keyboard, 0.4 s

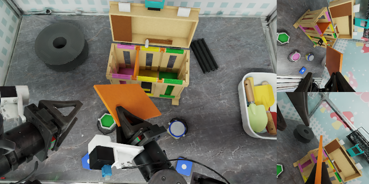R -40 405 93, -55 12 83, 56 -68 47, 6. L -138 395 91, 51 62 59, 44 -78 45, 39. Camera 729, -1 94 33, 100 1 0

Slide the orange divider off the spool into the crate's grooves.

R> d22 r25 w38 k5 e12 j10 x6 L> a14 f22 w10 i11 e9 j9
